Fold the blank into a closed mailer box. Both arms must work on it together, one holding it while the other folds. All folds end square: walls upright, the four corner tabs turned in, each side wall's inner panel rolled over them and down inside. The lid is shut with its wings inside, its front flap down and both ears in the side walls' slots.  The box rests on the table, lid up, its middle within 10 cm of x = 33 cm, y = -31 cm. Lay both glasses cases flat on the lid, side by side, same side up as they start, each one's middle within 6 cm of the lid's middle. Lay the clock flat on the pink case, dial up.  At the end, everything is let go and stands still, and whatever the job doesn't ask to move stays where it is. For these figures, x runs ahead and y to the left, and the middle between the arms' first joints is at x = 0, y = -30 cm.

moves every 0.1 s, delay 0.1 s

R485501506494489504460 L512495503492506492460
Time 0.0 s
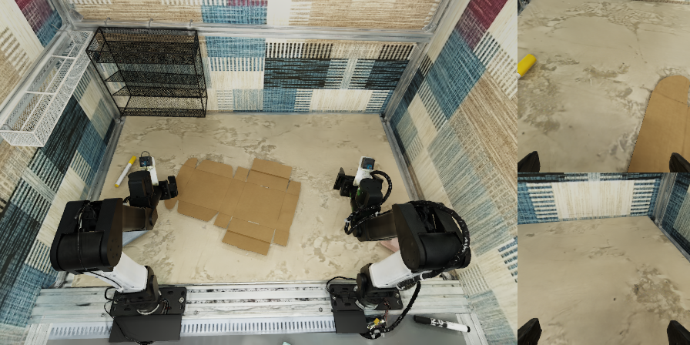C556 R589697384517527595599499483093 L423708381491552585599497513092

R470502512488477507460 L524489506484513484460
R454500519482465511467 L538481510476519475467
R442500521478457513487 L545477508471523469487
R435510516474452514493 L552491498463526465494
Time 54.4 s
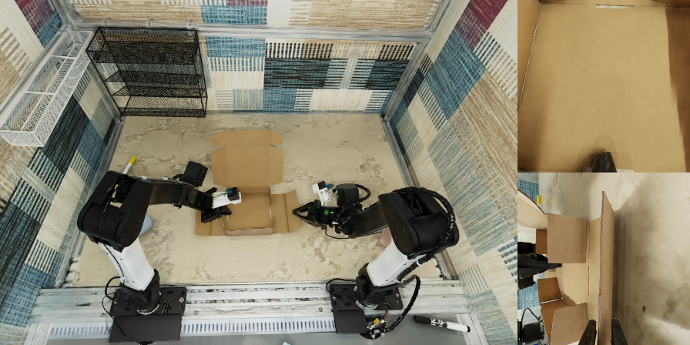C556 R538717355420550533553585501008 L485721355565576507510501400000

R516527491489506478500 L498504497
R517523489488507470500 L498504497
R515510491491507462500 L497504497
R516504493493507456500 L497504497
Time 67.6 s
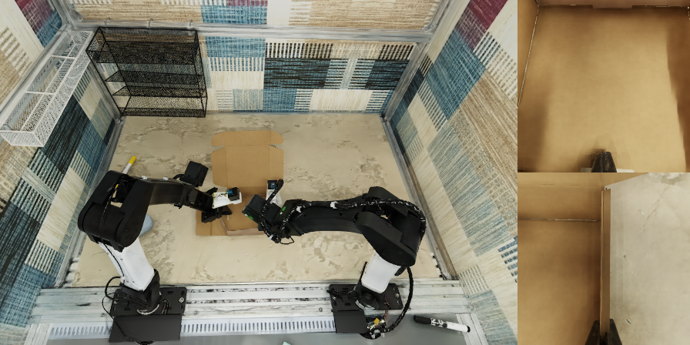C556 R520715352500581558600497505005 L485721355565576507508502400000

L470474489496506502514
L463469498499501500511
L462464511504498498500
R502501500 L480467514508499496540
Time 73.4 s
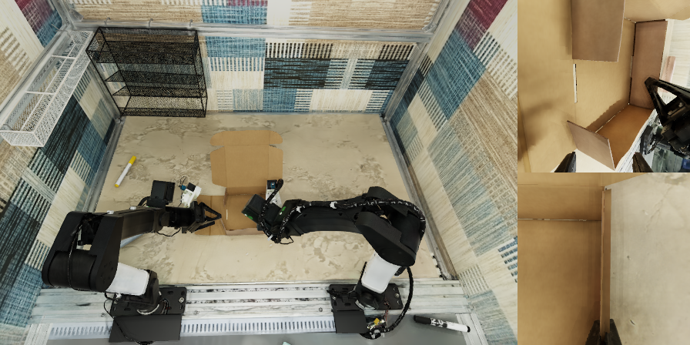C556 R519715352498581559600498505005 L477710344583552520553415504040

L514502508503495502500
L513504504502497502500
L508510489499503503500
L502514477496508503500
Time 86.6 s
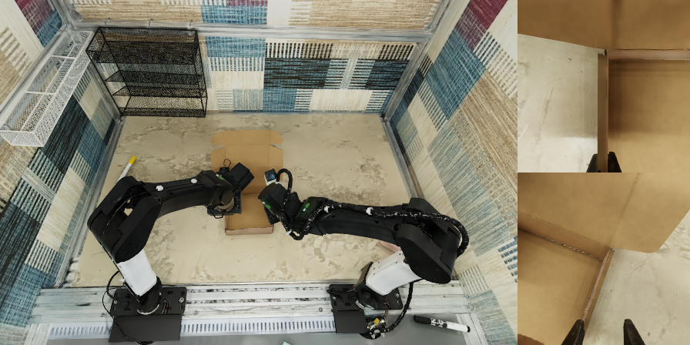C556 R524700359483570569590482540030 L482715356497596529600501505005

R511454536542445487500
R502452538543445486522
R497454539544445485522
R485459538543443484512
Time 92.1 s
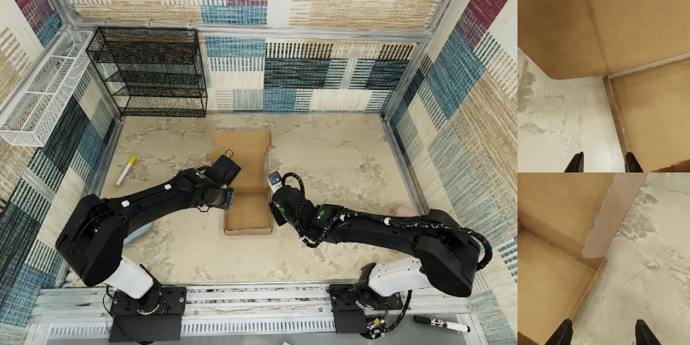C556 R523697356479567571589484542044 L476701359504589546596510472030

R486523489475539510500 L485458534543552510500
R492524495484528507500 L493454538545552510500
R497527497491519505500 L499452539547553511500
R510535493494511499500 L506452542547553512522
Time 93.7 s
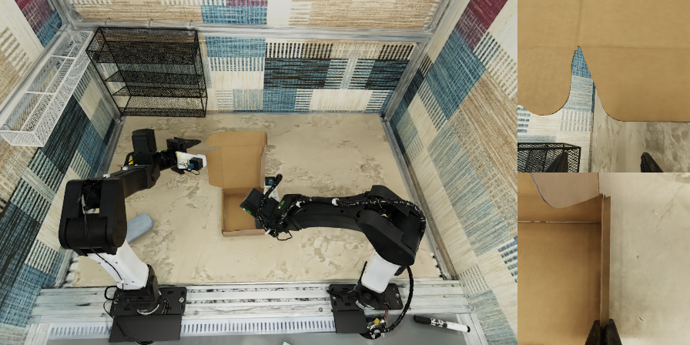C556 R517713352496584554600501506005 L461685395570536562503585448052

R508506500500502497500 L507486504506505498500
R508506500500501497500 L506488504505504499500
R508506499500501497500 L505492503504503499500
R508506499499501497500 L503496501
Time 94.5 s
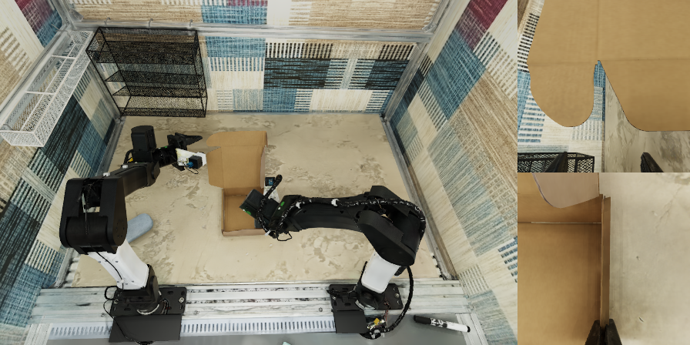C556 R516713352496583555600501506005 L462681396573531561502588453052

R504505500499501497500 L504500499499497500500
R501505500499501497500 L508500498499495500500
R501505500499501497500 L518499495499496500500
R501505501499501497500 L525500491499498500500
R502505501498501497500 L520496488
R502505501498501498500 L511492488500497500500
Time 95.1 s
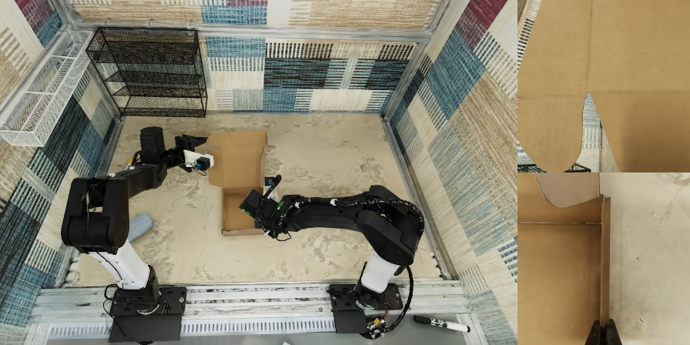C556 R516713353497583555600500505005 L469682395574531559501588452052

R502505500498501498500 L503488488500495499500
R501505499 L501486488501495498500
R501505499498500498500 L501484488502495496500
R502505499498500498500 L501482489503494494500
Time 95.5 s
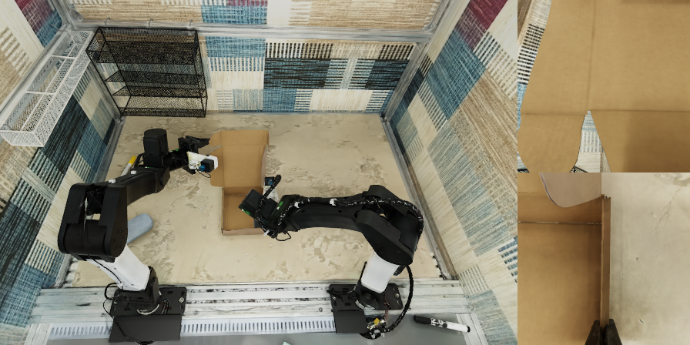C556 R516713353497583555600500505005 L471679392574530561502588453052

R502505499498500498500 L501481490503492491500
R502505499498500498500 L501479491504491488500
R502505499498500498500 L502480491504489486500
R502505499498500498500 L502481492504488484500
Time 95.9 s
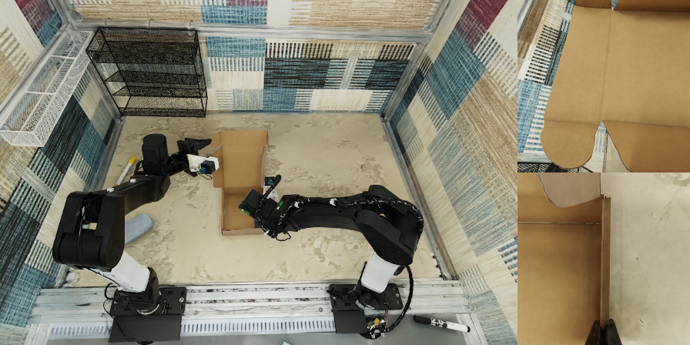C556 R516713353497583555600500505005 L472676389573523565511589455052

R502505499498500498500 L506491489501490485500
R502505499498500498500 L509500487499492487500
R502505499498500498500 L506502489498495491500
R502505499498500498500 L502502493497496494500
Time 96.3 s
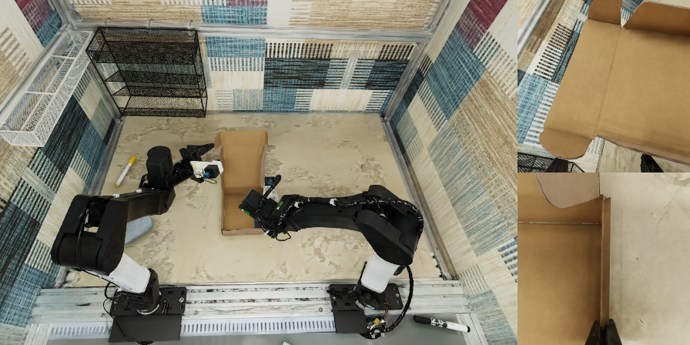C556 R516713353497583555600500505005 L476677385571516568524586455052

R502505499498500498500 L490495491498494496500
R502504499498500498500 L483492485498492497500
R502505499498500498500 L490480480502493497500
R502505499498500498500 L500469480506493496500
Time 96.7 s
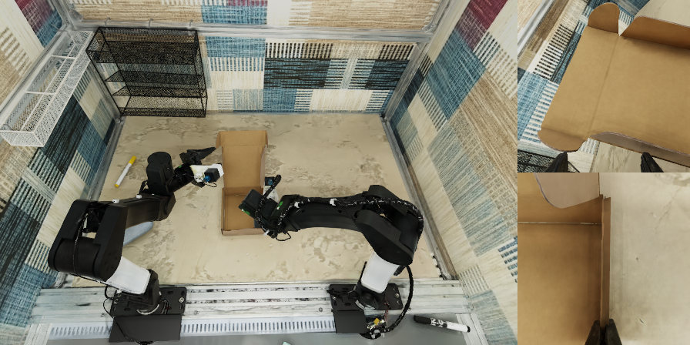C556 R516713353497583555600500505005 L476676381571514569528585455052

R501505499498500498500 L520477490505496496500
R501505499498500498500 L537490498502499496500
R501505499498500498500 L549503509499501497500
R502504499 L554504518499500497500
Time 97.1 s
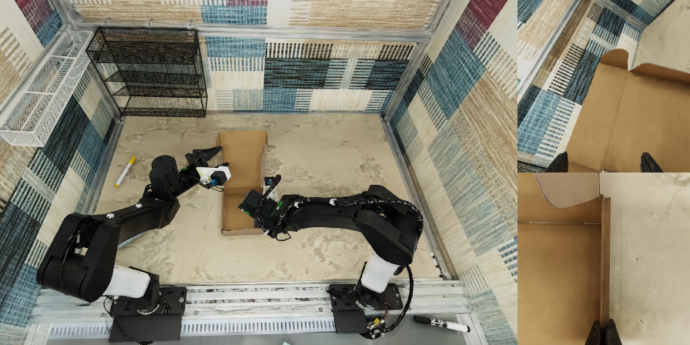C556 R516713353497583555600500505005 L485669377574508567529586458052

R501504499 L547501524500498497500
R501505499 L538501526501497497500
R501504499 L522499523501495497500
R501504499 L514497517501494497500
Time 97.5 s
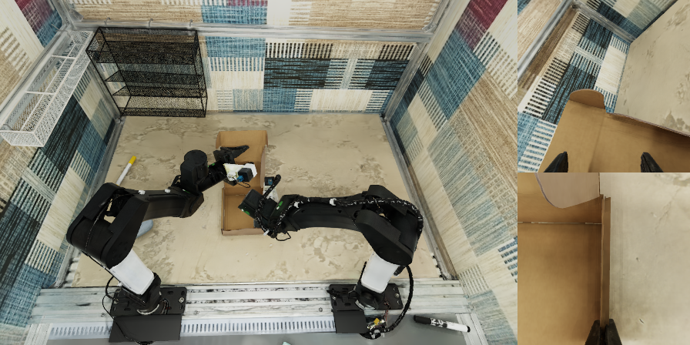C556 R516713353497583555600500505005 L502674382577510563526585454052

R501505499 L510495510502494498500
R501505499 L511493507502495498500
R501504499 L512493506502496498500
R501505499 L511494505501497498500
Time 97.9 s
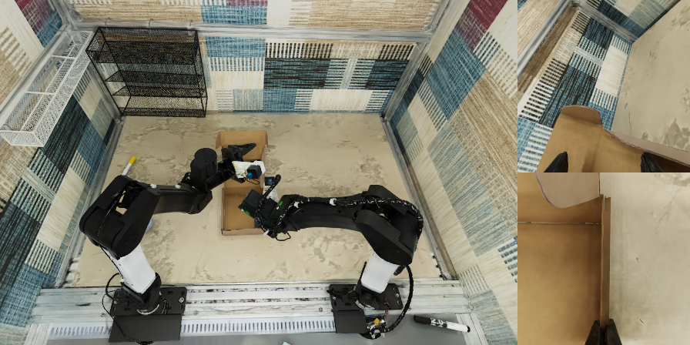C556 R516713353498583555600500505005 L507674385576510564527585455052

R501505499 L506495505501497498500
R501504498 L502495504501497498500
R501504499 L499496504500496498500
R501505499 L499496503500496498500
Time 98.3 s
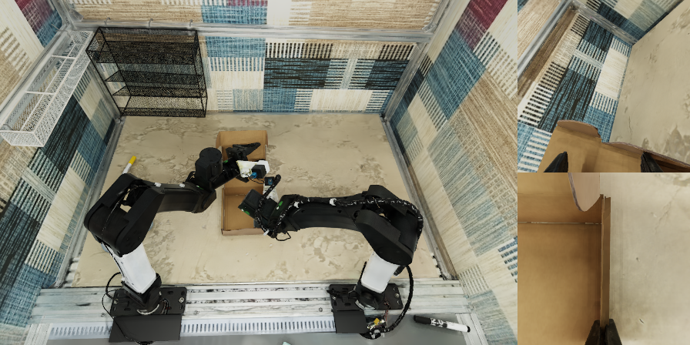C556 R516713353498583555600500505005 L510674385576509564527585455052

R501505499 L499495503501497498500
R501504499 L499495503501497498500
R501504499 L499496503501497498500
R501504499 L499497502
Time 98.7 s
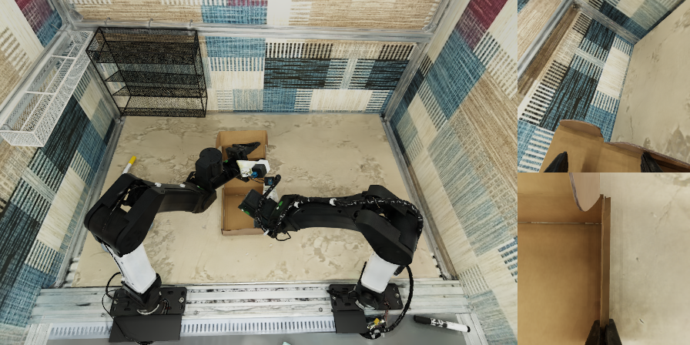C556 R516713353498583555600500505005 L510674385575508565528585456052

R501505499 L499498501
R501504499
R501504499
R501505499
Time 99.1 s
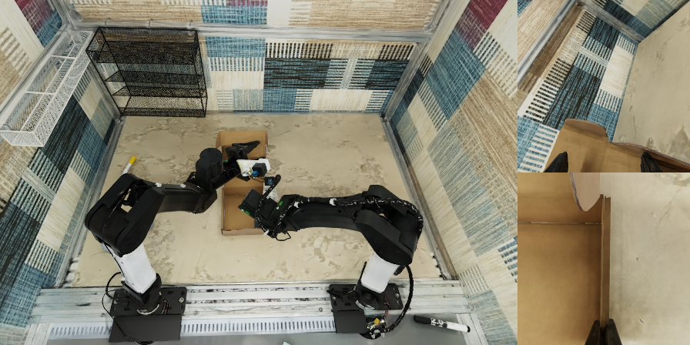C556 R516713353498583555600500505005 L510673386574507567530585457052

R501504499
R501504498 L486500488498506501500
R501504499 L472500477496511502500
R507507495496500495520 L449495466496512501500
R513509492495500492520 L434488461498511500500
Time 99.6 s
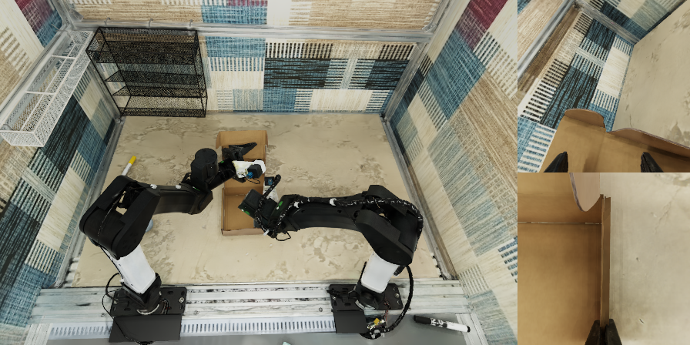C556 R516713353498583555600499505009 L504673384576509564528584455052

R507490494496499496511 L428488466501509500500
R498468499499499501500 L427492472501508501500
R477456500498496513500 L429508487496503501500
R458449500497493523500 L431521497490499500500
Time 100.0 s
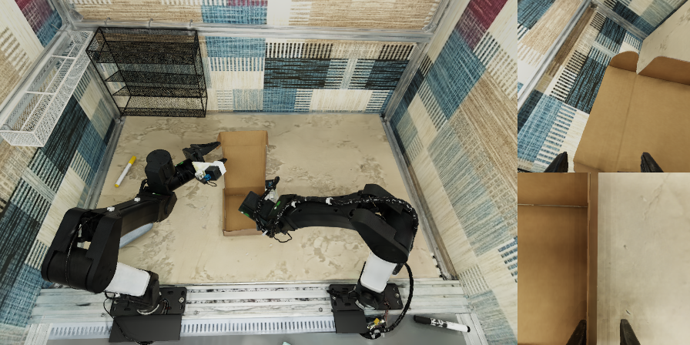C556 R519714351503586551600493505025 L477666379576504565531586458052

R454453495492488538475 L453536498475498494460
R454458491488484549475 L472546497462498489460
R465455491486481562492 L492544495449497481467
R469449492487479571500 L498535496441494477487
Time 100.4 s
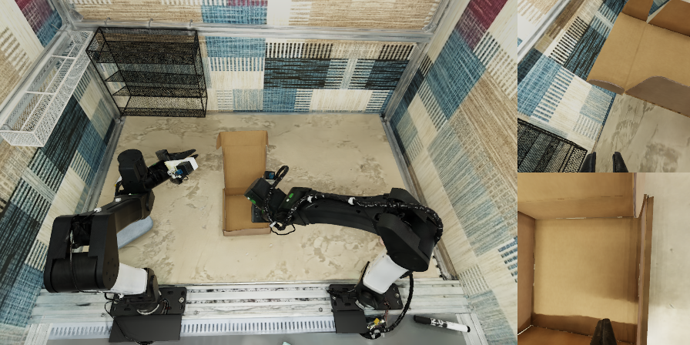C556 R510705350472586542596527509000 L461673381572514569539574445007

R478454493489480570500 L501526499436491474500
R483457494491480568500 L504526499431489472500
R488472494493484555500 L507532498426488471500
R493484494494487543500 L509536496423488471500
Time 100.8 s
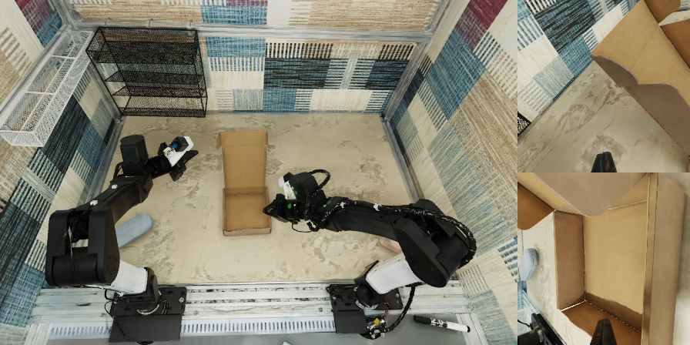C556 R513705350426562527565576501000 L460676385572531562556525421000

R489489494499489529500 L510533495422488471500
R487489494503490521500 L510528494423488471500
R486485498507492515500 L511523493424488470500
R490489499507494511500 L512520493425489470500
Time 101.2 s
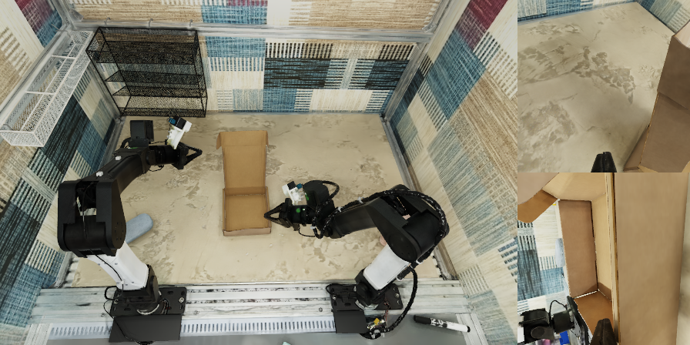C556 R513710348412545517545589495000 L462683391576548544564457436000

R494495498505495507500 L511517499433489472500
R497500497503496504500 L510513505441490474500
R498501497502497503500 L512509506457492479500
R499501497501498501500 L515506507469493484500
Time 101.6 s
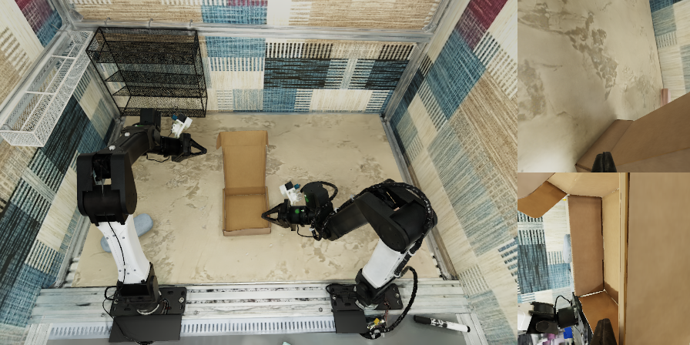C556 R511710348409539516540592499000 L464690397583550525555418481000

R500501497 L524503500480496489500
R501501497 L533500497487499492500
R501501497 L540500495493501493500
R501501497 L540502494494501495500
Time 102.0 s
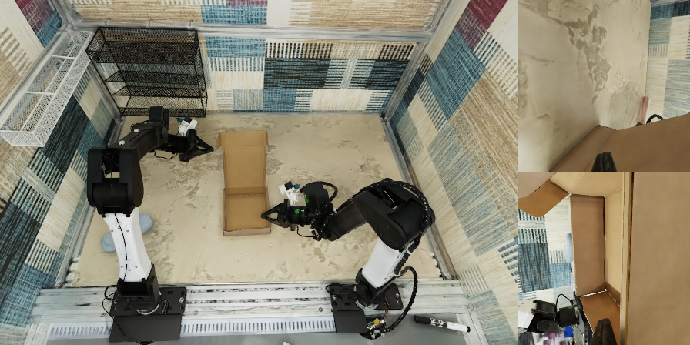C556 R511710348409538516539592499000 L471692400586547521549413499000

R501501497 L535506490494502496500
R501501497 L531506488495502497500
R501501497 L519505490496501498500
R501501497 L508505491496500499500
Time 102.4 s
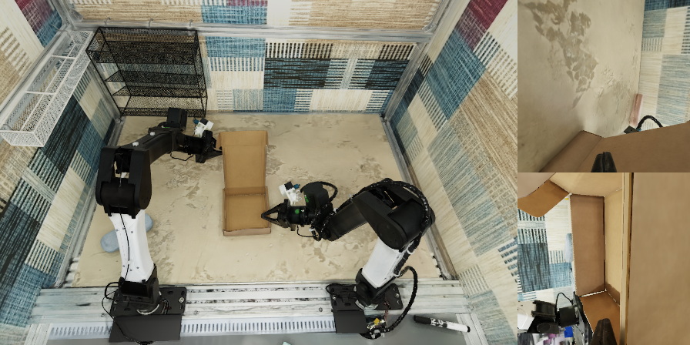C556 R511710348409538516539592499000 L484693398588545517546411500000

R501501498 L500502495
R501501498 L498501495
R501501498 L498502494
R501501498 L497502493
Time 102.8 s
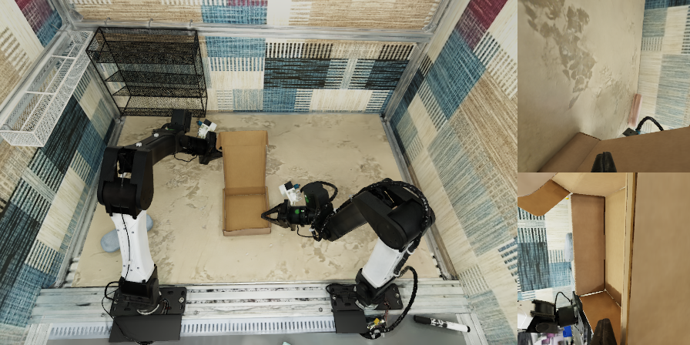C556 R511710348409538516539592501000 L485693398588545517545411502000

R500501498 L498502493
R500501498 L499500494
R500501498 L499497496
R500501498 L499496497
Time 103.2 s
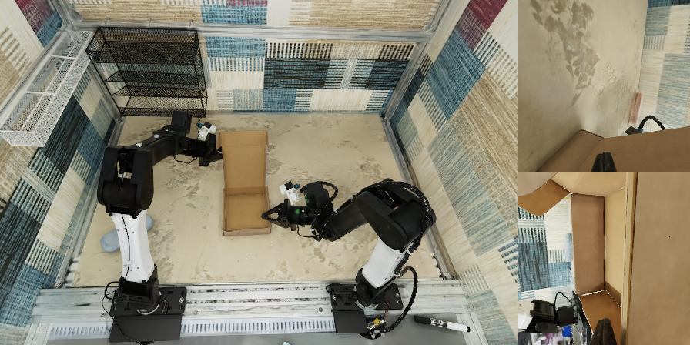C556 R511710348409538516539592501000 L485695397588545516545411504000

L499496498
L499496499
L500495499
L500496500
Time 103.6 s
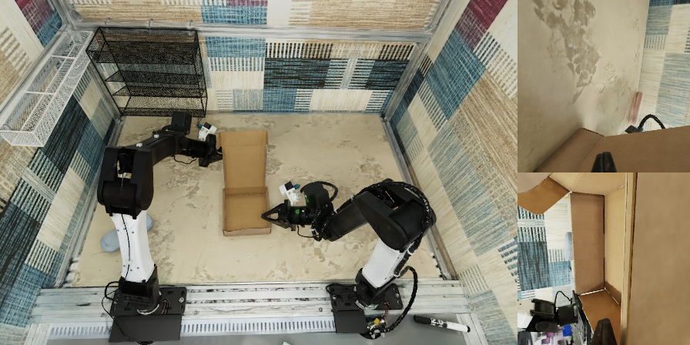C556 R511710348409538515539592500000 L485695397588546515546411504000

L500497500
hold
hold
hold
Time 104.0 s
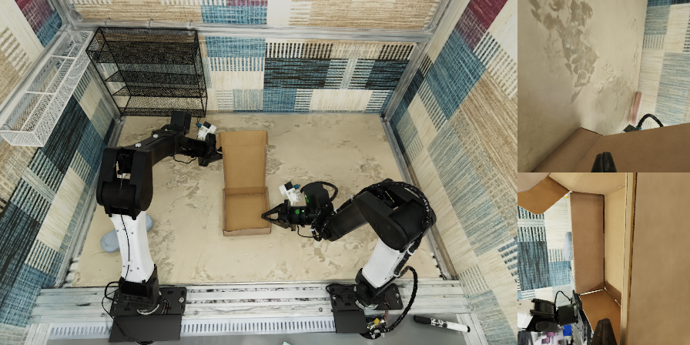C556 R511710347409538515539592500000 L485694396588545515545411503000

hold
R501502499 L501496493498502500500
R502504498 L503493487496503500500
R502504498 L504489482496504500500
R501504499 L505484480497505500500
R501504499 L505483478497505501500
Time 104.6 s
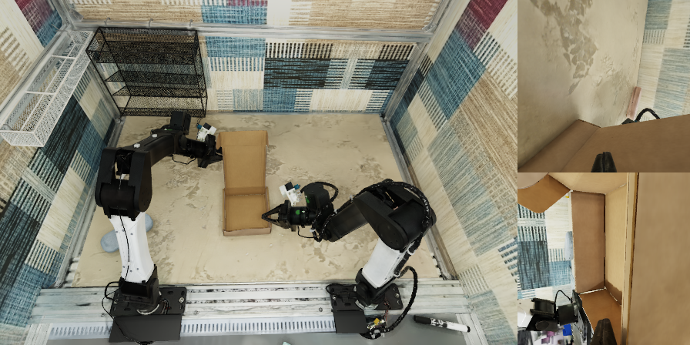C556 R511710347409538515539592501000 L485692393588546512545411505000

R501504500 L504485476496505501500
R501504501 L504487474497504504500
R501504502 L505488472497503506500
R501504502 L505491467498502509500
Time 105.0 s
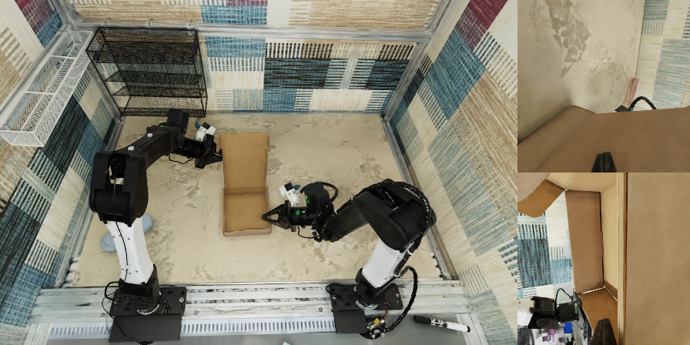C556 R511710347408538514538592501000 L485687388588547509547412505000

R501504502 L505495464498500513500
R501504502 L503502463498499515500
R501504502 L502506465498497516500
R503510497496500497500 L501512468498496517500
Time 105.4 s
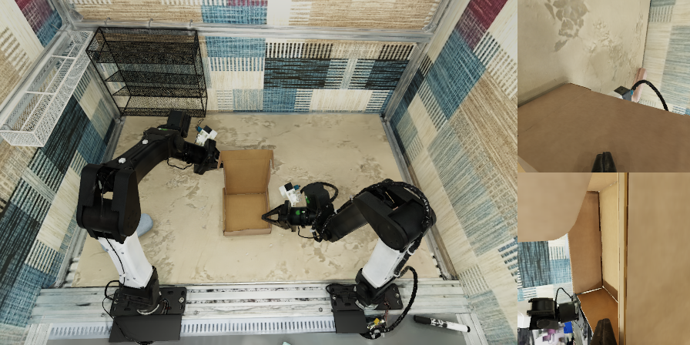C556 R511710346408538514538592501000 L486682376584554508554416502000

R506517492493499495500 L501515471499494517500
R508503490495497496500 L501518472499494516500
R510489488498494498500 L501519472500494515500
R526489490497496497500 L500518481501494513500
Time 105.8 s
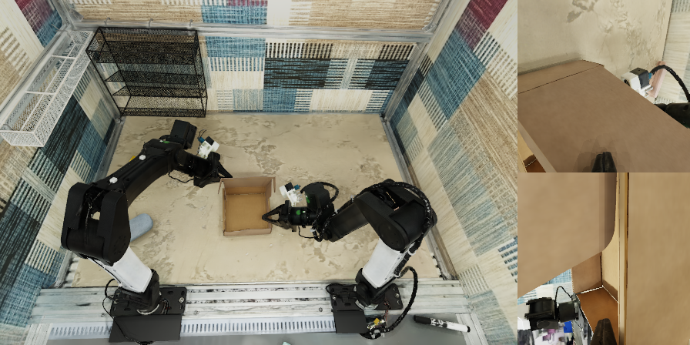C556 R512710346409539513539592500000 L487684364576564509564424503000

R539490496498498498500 L499516489502494512500
R548503502497504490500 L498516497503493511500
R551517500494507481500 L497516500504492511500
R543514499499507466500 L496517501506490512500
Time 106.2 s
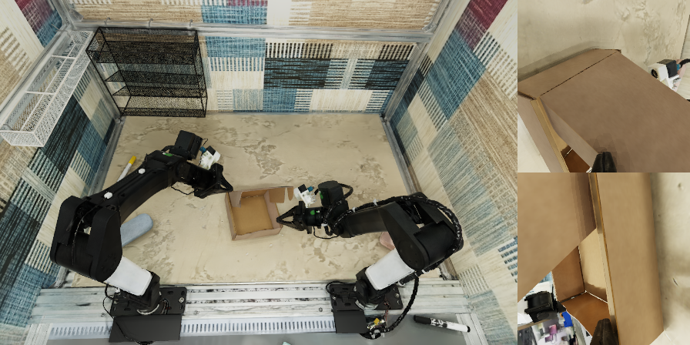C556 R525710344412547512546588492000 L488688358569571512571430504000

R537505502503505455500 L495517503507488513500
R524483509511500450500 L497521500509488515500
R516470514516498450500 L498526497510488516500
R503465517517496460500 L501530493509491515500
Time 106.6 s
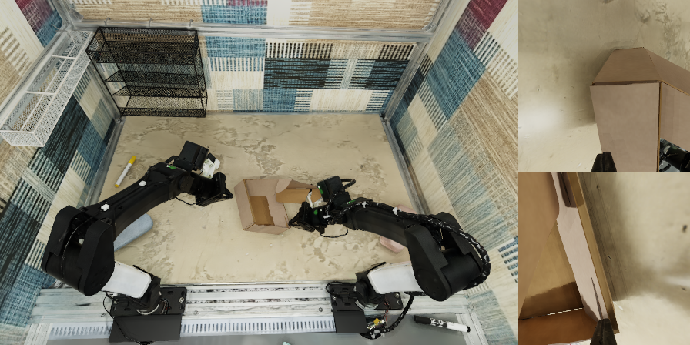C556 R533711342438577513577563491000 L488693354560577520578438504000

R495466517517496470500 L503530492509492513500
R498476517513499482500 L502526499508493510500
R501484517510501491500 L501522505507493507500
R501485520509505498500 L498520507505494505500
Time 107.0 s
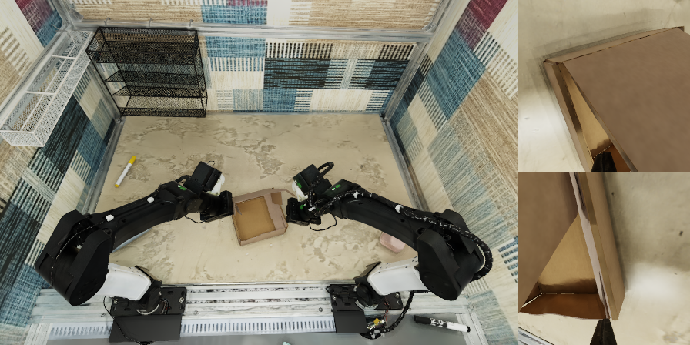C556 R532705342463592515593537503000 L489703347551583523585447503000

R496482525511507502500 L497523505503495505500
R479481526511507505500 L493523498499497507500
R464482525511507506500 L490522494497498509500
R443483521511504508500 L485508495498497510500
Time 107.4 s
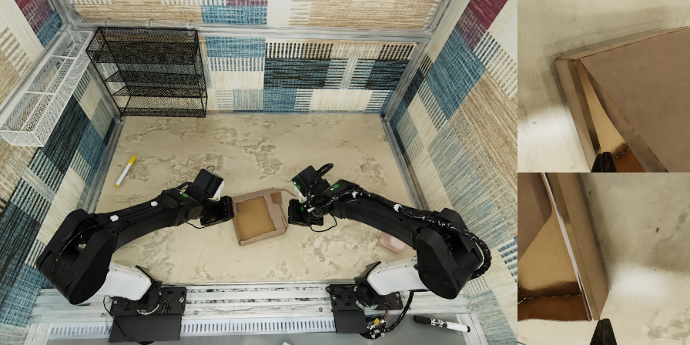C556 R533707342470594516595530501000 L488707346548584525586449504000

R430482521511502509500 L479497495499497511500
R433481522511502511500 L469494484499497513500
R441480524512503512500 L463491477500498513500
R457483523511504512500 L464491476503497511500
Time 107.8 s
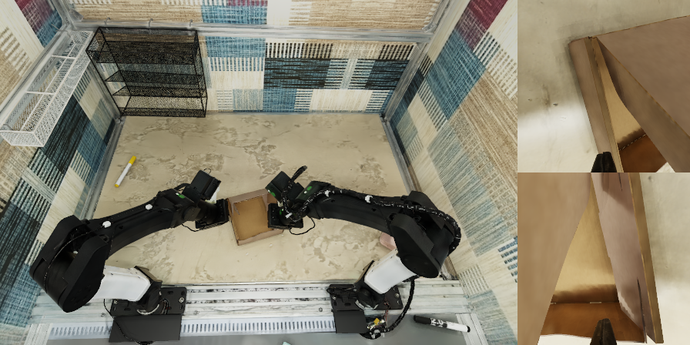C556 R519710340471595515596528505000 L483706342543587524589454505000

R467486521511504511500 L465497476504497509500
R475490519509504510500 L471512480503497508500
R481494516508503509500 L478524484503497507500
R483493515507503508500 L482537485499498508500
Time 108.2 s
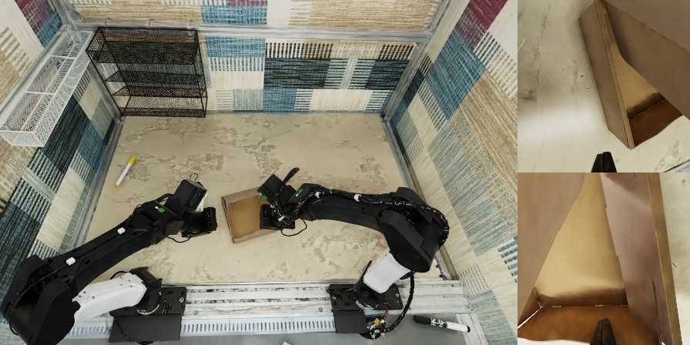C556 R514712341469594517595530505000 L475703334541586529590456503000

R485491514507503507500 L484542485497498509500
R486490513506503506500 L491526494499498506500
R487490513506503506500 L496512502502498504500
R487490513506503506500 L499503507503498503500
